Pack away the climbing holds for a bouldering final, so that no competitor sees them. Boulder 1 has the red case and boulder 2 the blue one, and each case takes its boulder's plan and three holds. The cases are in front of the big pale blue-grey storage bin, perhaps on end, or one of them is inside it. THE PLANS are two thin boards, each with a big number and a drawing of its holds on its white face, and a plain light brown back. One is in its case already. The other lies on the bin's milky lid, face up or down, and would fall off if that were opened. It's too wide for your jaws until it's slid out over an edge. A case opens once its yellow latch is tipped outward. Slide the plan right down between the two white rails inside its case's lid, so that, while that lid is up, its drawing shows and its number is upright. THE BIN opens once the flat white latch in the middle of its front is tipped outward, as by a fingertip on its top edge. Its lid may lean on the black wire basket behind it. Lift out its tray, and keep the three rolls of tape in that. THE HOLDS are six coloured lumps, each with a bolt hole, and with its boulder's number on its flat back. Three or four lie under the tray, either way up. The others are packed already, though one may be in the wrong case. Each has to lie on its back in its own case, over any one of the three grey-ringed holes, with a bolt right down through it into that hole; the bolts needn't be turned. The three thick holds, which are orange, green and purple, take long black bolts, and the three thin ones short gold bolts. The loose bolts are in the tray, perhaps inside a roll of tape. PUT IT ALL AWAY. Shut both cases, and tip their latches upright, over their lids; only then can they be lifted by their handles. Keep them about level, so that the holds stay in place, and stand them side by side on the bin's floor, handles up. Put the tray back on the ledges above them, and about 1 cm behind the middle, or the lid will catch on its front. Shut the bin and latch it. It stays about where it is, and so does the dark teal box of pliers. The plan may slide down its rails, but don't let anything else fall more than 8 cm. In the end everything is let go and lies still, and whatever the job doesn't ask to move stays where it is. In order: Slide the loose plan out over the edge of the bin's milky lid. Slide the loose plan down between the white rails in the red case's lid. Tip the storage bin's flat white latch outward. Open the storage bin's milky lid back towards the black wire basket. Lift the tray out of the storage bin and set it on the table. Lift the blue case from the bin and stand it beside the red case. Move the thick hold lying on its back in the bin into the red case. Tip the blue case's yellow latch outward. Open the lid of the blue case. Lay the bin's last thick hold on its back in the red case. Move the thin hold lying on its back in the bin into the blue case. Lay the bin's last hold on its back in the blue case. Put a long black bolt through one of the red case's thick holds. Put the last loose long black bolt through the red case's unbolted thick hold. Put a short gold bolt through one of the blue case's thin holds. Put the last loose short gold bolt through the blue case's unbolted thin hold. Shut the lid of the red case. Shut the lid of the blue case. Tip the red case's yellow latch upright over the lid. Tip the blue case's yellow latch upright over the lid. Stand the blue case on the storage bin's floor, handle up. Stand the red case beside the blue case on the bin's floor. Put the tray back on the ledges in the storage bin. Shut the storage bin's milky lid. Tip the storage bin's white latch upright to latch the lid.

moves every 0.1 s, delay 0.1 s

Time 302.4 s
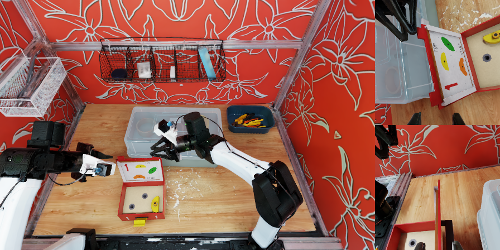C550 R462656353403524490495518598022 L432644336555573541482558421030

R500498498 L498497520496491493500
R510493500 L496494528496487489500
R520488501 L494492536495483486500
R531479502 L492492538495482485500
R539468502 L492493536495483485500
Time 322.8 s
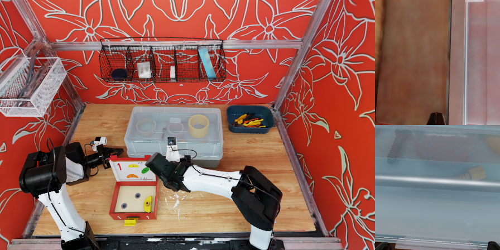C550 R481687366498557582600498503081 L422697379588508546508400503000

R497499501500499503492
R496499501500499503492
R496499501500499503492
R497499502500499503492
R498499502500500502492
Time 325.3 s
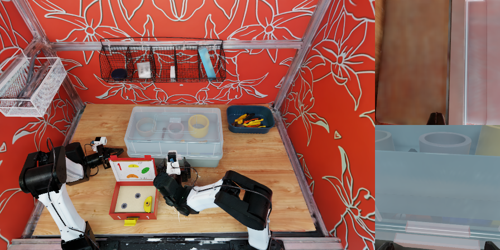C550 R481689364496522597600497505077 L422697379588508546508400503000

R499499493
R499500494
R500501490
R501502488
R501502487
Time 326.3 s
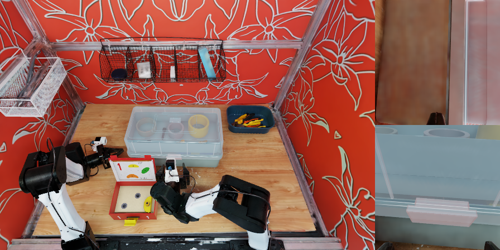C550 R480690357497520598600496504077 L422697379588508546508400503000

R503495494
R503494497
R502493498
R502492499
R501492499
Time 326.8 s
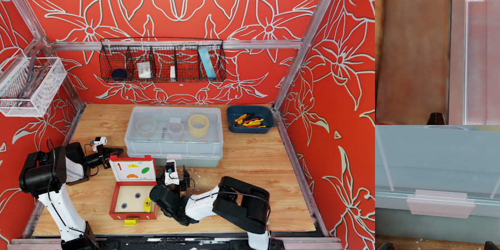C550 R481691356498520598600495503077 L422697379588508546508400503000

R501492499
R501493499
R501495499
R500498499
hold
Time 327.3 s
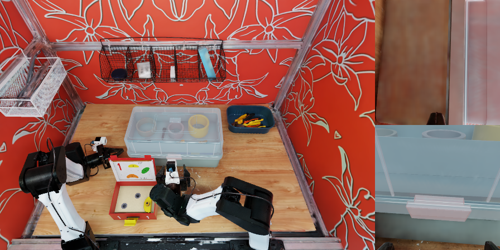C550 R481689355498520598600497503077 L422697379588508546508400503000

hold
hold
hold
R499496499496494497500 L507500503
R498492498493487494500 L514499505
R499486497490481492500 L520501505
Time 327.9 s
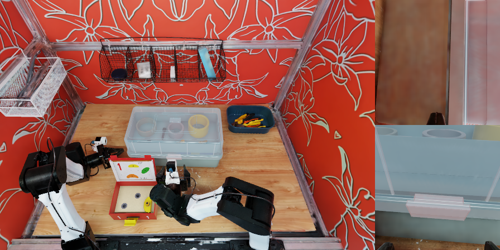C550 R481689355497521598600496503077 L422697379588508546508400503000

R498484498489477490500 L521504505500499500500
R499487499488476487495 L517506503
R497492498488474485495 L514508502498497500500
R496495496487473484491 L509509501497497499500
R494495495487472484493 L509510499497499499500
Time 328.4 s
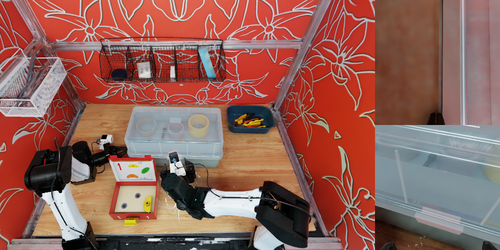C550 R483679354478531593597492525073 L429695380589508544508400500000

R493493494488471485490 L509504497497500499500
R491488494488470487493 L509499496497501499500
R491486493489470488491 L508491496497501499500
R492486493489470488494 L508483496497501499500
R494488492489470489491 L508470498
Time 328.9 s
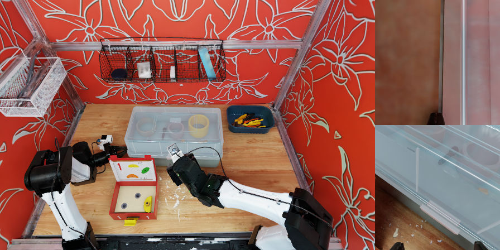C550 R484674354461548578584484552059 L429695381588508547508400502000

R496489491488469489493 L507459501
R498489490488469490490 L507453506501503500500
R499488490489468491493 L507451510501503500500
R500489489489468491490 L506451514501503500500
R502492489488468491493 L506453516
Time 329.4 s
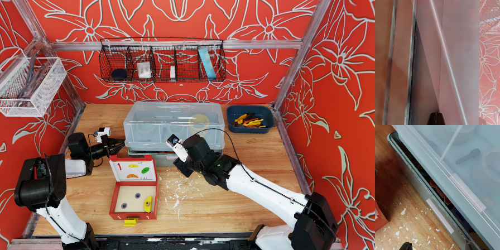C550 R486667355447563556561483577043 L430681382588509547508400504000

R502495490487468490491 L507456519
R504498490487468490494 L507459521
R505498489486468491494 L506465523
R507498487486468492500 L503469525
R508498486486468493500 L500475525
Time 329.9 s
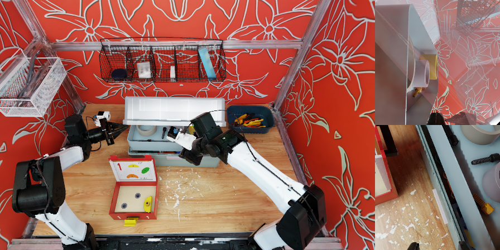C550 R490662356443576531534487593032 L433664390589508544509400500000

R509497485485468494500 L499481526497498499500
R504499488488475496500 L498489527495498499500
R500501491490483499500 L498494528494497499500
R498503490492489501500 L492503519494494499500
R497502492493492503500 L487510509494491499500
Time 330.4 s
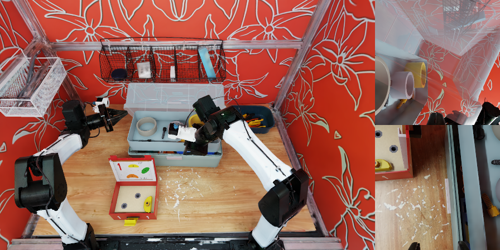C550 R493660356445583509509495599031 L433653398590507544509400498000

R496500496495494504500 L479521496494488498500
R495500498496496504500 L472526486495485498500
R495500499496496504500 L474515489499487499500
R494500500496497504500 L474506488503487501500
R495500500497497504500 L476504486505488501500
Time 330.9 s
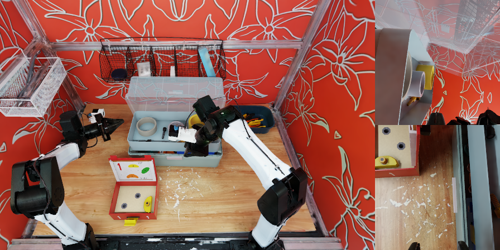C550 R493660355445583505505497600031 L427662393585509552506400508000

R496499499498498503500 L475510481503488501500
R498498498 L479507489503490501500
R499499499 L482504492503492501500
L484503493503493501500
L484505491502492501500
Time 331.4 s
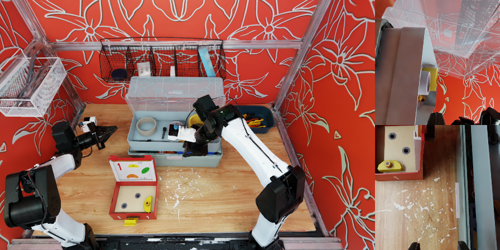C550 R492660355442582502503500600031 L421666386580509560506400507000

L485505492502493501500
L488504494502494501500
L488503496503494501500
L489502496503494501500
L489502496502495501500
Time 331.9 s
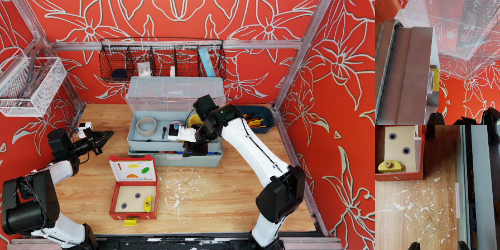C550 R492660355442582502503500600031 L418668382577509563506400507000

L489501497502495501500
L489501498502495501500
L492502499502496501500
L494501500502497500500
L494499501502497501500
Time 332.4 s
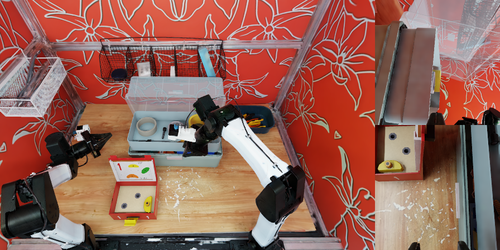C550 R492660355442582502503500600031 L416669381575509565506400507000

L495499502501497500500
L494500502500497500500
L494500502500497500500
L495500502
L497500501
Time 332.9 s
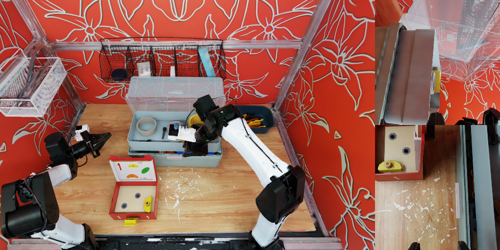C550 R492660355442582502503500600031 L415669381575508566506400505000

hold
hold
hold
hold
R496502513
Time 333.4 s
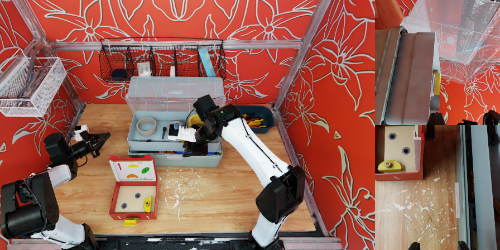C550 R492660355442582502503500600031 L415669381573508567506400506000

R491504526
R488506536
R488508537
R489508532
R488507528
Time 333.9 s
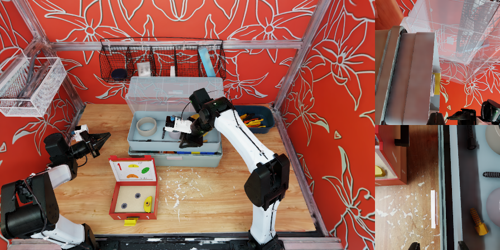C550 R488662367442582504505499600031 L415669381573508567506400506000

R490511516
R491517506
R495514498
R497510496
R493514499
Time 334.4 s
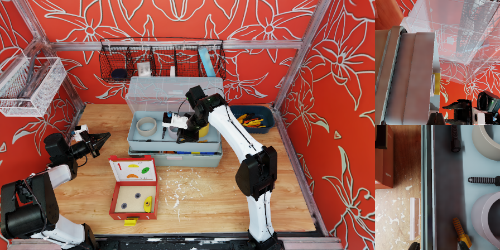C550 R485666374443582503505499600031 L415669381573508567506400506000

R489519503
R487524502
R486528501
R486531497
R487530495
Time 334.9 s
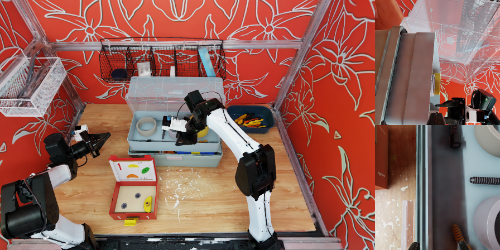C550 R484673375443582503504499600031 L415669381573508567506400506000

R490520495
R493511496
R494501497
R495499496
R496498495500499501469
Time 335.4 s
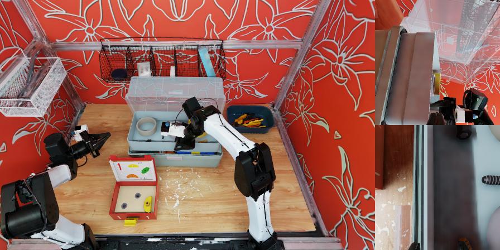C550 R482680375443582503504500600031 L415669381573508567506400506000

R496498494500499500469
R496498494500499500489
R497498495
R497498494
R497498494
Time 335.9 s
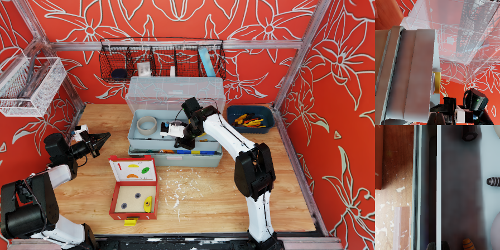C550 R482680375443582503503499600002 L415669381573508567506400506000

R497498494
R498498495
R498498495
R499498495
R499494493
R499489491500500501499
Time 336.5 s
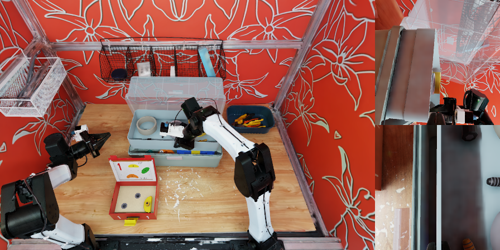C550 R481680375443582504504498600002 L415669381573508567506400506000

R499484489
R500480489501499501499
R501477491503499501499
R501474493505499501499
R501475497505499502499
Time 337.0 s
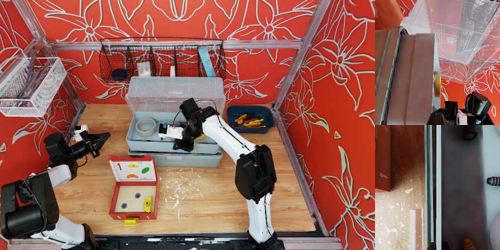C550 R481679371444583501505502600002 L415669381573508567506400506000

R501477501507498502499
R501479506508498502499
R501480507508498502499
R501480507508498502499
R501480507508498502499
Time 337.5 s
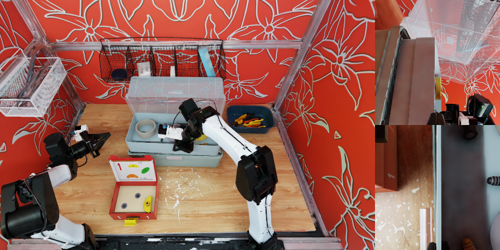C550 R481678369445583500506504600002 L415669381573508567506400506000

R501481507508498503499
R500482509508498503499
R498484510509499503499
R496485512509499504499
R495487512508499504499
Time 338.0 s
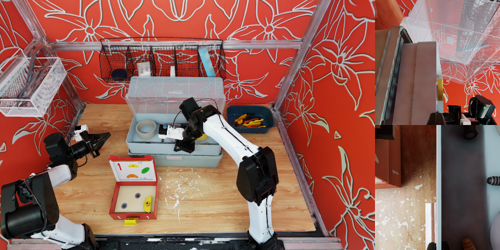C550 R482676368446584500504503600002 L415669381573508567506400506000

R495490511506500504499
R495494508504500503499
R497499505
R498501502
hold
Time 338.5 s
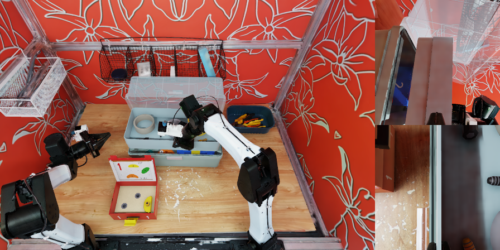C550 R481673370443582505503497600002 L415669381573508567506400506000

hold
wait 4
R510500494 L508507506501501508500
R520499488 L517514511502502516500
R531499483 L524513515503503523514
R538498480 L526509518504504527507
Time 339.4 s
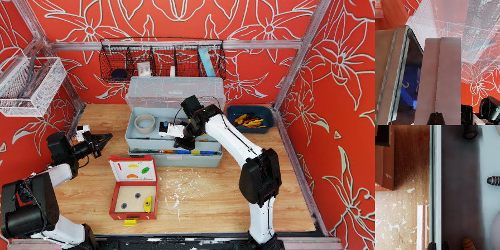C550 R483672369443582505504496600002 L417671382574514566513401505001

R541498481 L522507517503503529508
R542501481 L519507515502503529500
R544504481497497500499 L517508511501503529510
R545507481495497499499 L516508509500503528507
R534509481495496499499 L510508506499502522500
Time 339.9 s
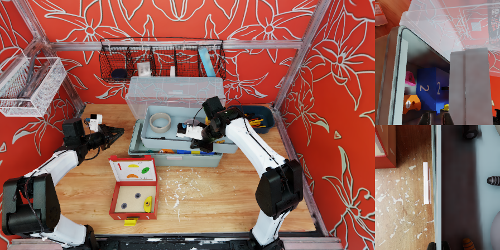C550 R500669366443582510507492599002 L427672387571534562544410498015

R532507477494499500499 L509508505498502522507
R533506472494501501499 L510508504498502523507
R527505472493502502499 L509506505498502520500
R526500468493509502499 L511506503498503522507
R524499464493515503499 L511509502498503524507
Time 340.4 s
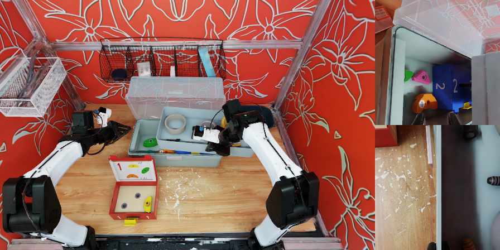C550 R515668362445582514512492599002 L433671388564550559565424494024

R516502468493513503499 L507510502498502519500
R518501468493517503499 L509510499498503521507
R521502471493521503499 L509510497497503523507
R518509476491518502499 L506507500498502519500
R521509475491521501499 L509505497498503521507
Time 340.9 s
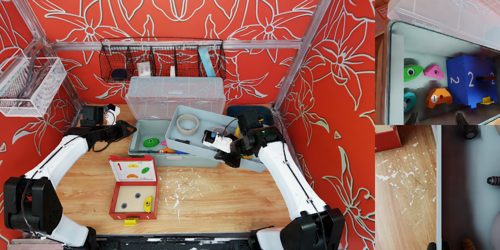C550 R522664350444580524530492595002 L438671387554564555580441490035

R523510475491523500499 L508507495498502524507
R530514472491527500499 L509506492497503527510
R536515472491529499499 L512505489498504529507
R537516480492530498499 L508506488497504530506
R535518488491530498499 L505507487497503531500
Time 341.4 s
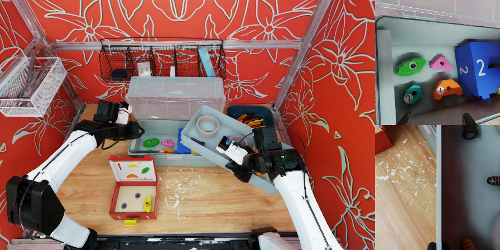C550 R531661340451578539555493583002 L444669383539576552592464484048

R535519499491530498499 L504507487497502531500
R536519507492530499499 L504506486497502532500
R538521515494531499499 L502505492498500524500
R538522519496531499499 L500504499498499517500
R535527522498531499499 L495505502498497510500
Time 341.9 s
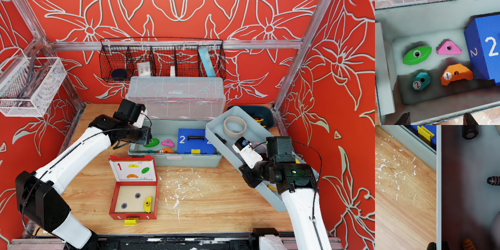C550 R542662339464578551578496562002 L450669377520585549597491476049

R533531522499531499499 L494504504499497507500
R531538525499531499499 L496503503499498505500
R531541529498531498499 L498503503500498504500
R527532526498525497499 L499502504500499504500
R524534527498524497499 L499502504500499504500
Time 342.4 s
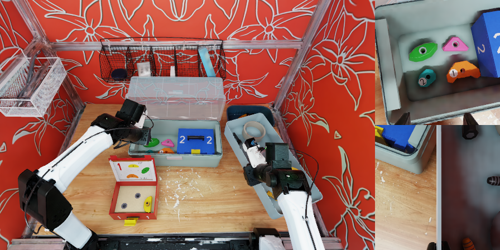C550 R552674345481579558595500531002 L449669377514586548597497478049

R522538527498525497499 L499502504500499503500
R520539524497523496499 L499501502
R517546518495520496499
R517548515497517496499
R516547512497513495499
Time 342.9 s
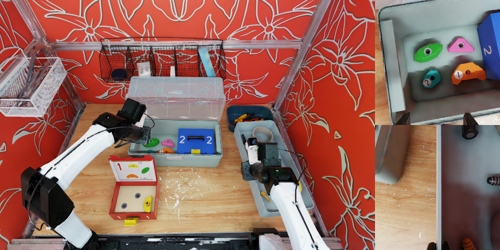C550 R555685352492581558599502511002 L448670378511587549598500479049

R514544508496510495499
R512539503496508494499
R512537499496506494499
R512536496496506493499
R512536494495506493499
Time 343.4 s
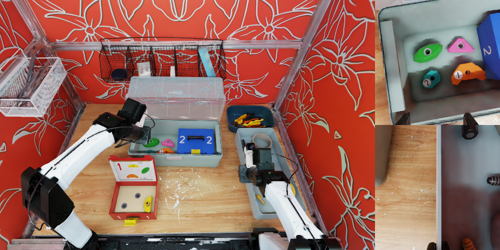C550 R556697354494582557600503506002 L448670378511587549598500479049

R512533495495506493499
R512531496495505493499
R512530495496505493499
R512530494496505493499
R512527491495505493499
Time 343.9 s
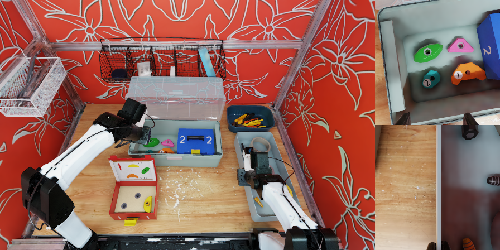C550 R556704354494583556600503506002 L448670378511587549598500479049

R512523491495505493499
R512519492495505493499
R512518492495505493499
R512518491495505493527
R512518491495505493527
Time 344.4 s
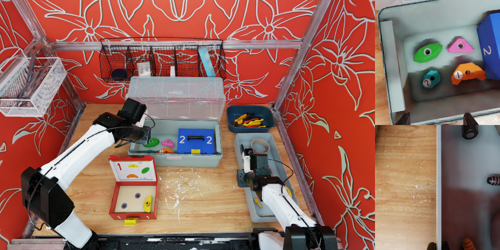C550 R556705354495582557600503506006 L448670378511587549598500479049

R511521488493505494518
R508526481489504496500
R504526479488502498500
R502520482490501500500
R501502482493501500500
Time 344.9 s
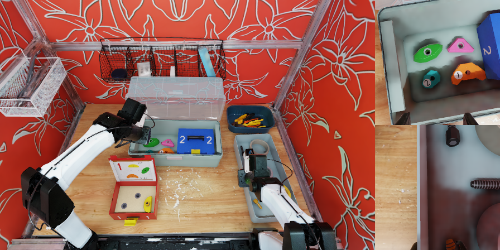C550 R559708354502582557600496502027 L448670378511587549598500479049

R500486481495501501500
R499470484
R498458490
R498454495
R498459494
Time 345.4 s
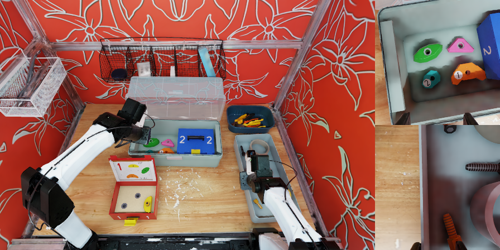C550 R559701349503584554600496502027 L448670378511587549598500479049

R499467492
R498473492
R498476494
R498478496
R498479498
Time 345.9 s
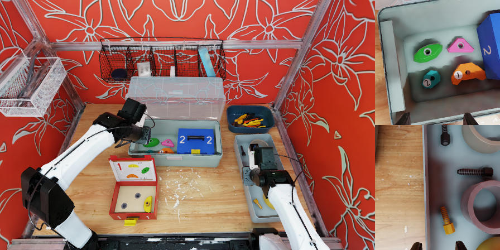C550 R559690348503585552600496502027 L448670378511587549598500479049

R498481499
R498481500
R498481501
R498481501
R498482501
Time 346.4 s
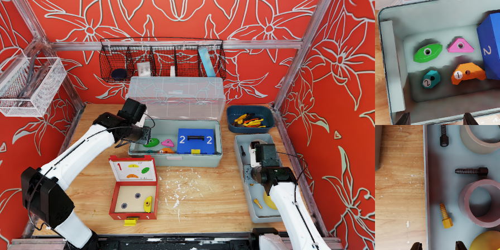C550 R559686347503586551600496502027 L448670378511587549598500479049

R498485501
R498487501
R498489502
R498489502503500502500
R498489503503500502500
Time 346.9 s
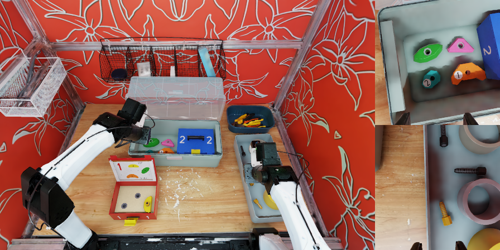C550 R559685347503586551600496502027 L448670378511587549598500479050

R498489503503500502500
R498490503503500502500
R498493502
R498497500
hold
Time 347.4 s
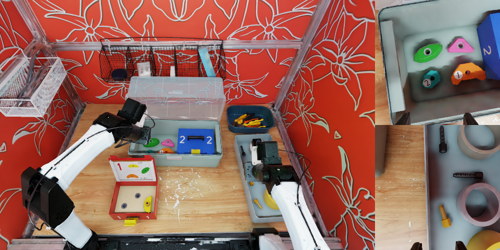C550 R559682347503585553600496501027 L448670378511587549598500479050

hold
hold
hold
hold
hold
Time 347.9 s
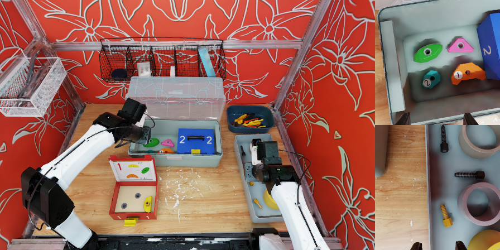C550 R559682347502585553600497501027 L448670378511587549598500479050

hold
L501503503498507504500
L501506507496514507500
L501508513494519511500
L500509514493522513500
L497511513492523514500
L495513510492524514500
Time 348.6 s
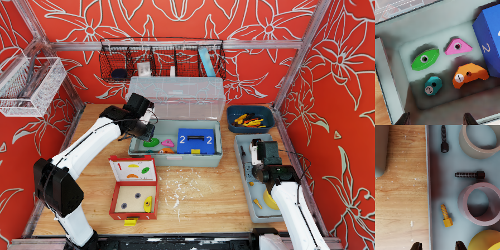C550 R559682347502585553600497502027 L451671384511589544592508462050

R488498509501500500512 L495514504492523513500
R476497518501501500512 L495515500493521512500
R466496526502501500507 L495514499493518511500
R479497522502504500500 L495510498495513507500
R482496523504506499512 L496509499495512507500
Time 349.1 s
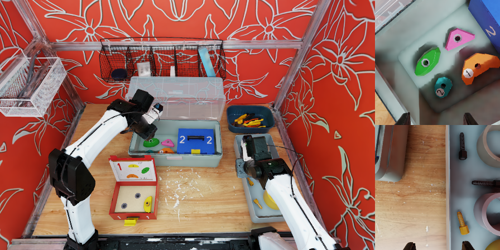C550 R550681351498585552600499506039 L452675388508593536578517439050

R480495525504506499512 L495510498494513507500
R470495530504504499507 L496512500494514508500
R480497524504504499500 L495511499494511507500
R480496524504505499513 L495512498494511507500
R478495525504505499512 L495511498494512508500
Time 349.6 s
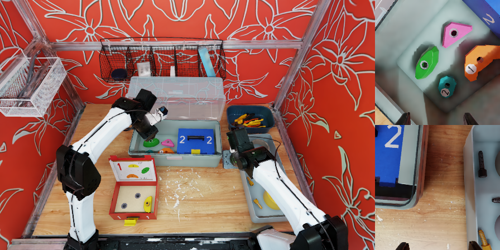C550 R540680359498584554600500504053 L452678389505595531566520427050

R469494530504504499507 L496512499494513509500
R479498523504504499500 L495511498494510507500
R480498522504505499512 L495512498494511508500
R478497523504505498512 L495512498494512509500
R469496529504504498507 L495513500494514510500
